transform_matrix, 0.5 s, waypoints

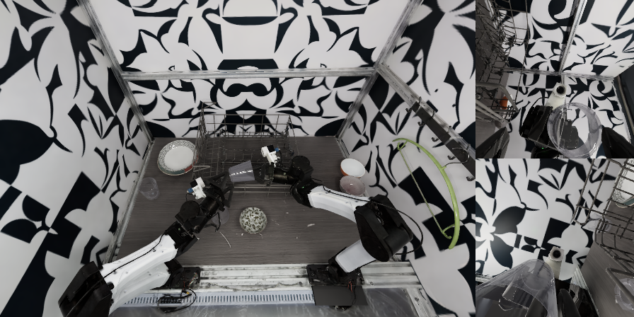R 300 17 276, 15 99 2, 31 -3 -95, 8. L 260 92 269, 81 -58 7, 2 15 99, 86. Camera -129 63 888, 63 -1 -78, -2 -100 0
right matrix: 0.939 0.307 0.154 0.300 -0.153 -0.029 0.988 0.017 0.308 -0.951 0.020 0.276; gripper: 0.008
left matrix: 0.583 0.017 0.813 0.260 0.802 0.146 -0.578 0.092 -0.129 0.989 0.072 0.269; gripper: 0.086

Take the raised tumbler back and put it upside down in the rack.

right matrix: 0.946 0.304 0.110 0.290 -0.111 -0.013 0.994 0.021 0.303 -0.953 0.021 0.273; gripper: 0.000
left matrix: 0.621 -0.018 0.784 0.266 0.774 0.170 -0.609 0.072 -0.122 0.985 0.119 0.290; gripper: 0.087
